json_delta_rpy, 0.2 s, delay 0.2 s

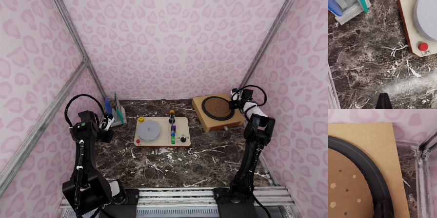R 604 -465 90, 70 2 -71, 10 -99 7, 0. L 273 374 192, 40 -11 -91, -26 -97 0, 0. Camera -115 61 888, 65 0 -76, -1 -100 -1

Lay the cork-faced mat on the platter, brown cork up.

{"right": {"position": {"x": 1.9, "y": 9.3, "z": -0.2}, "rotation": {"roll": 0.1, "pitch": -0.1, "yaw": 1.0}}}
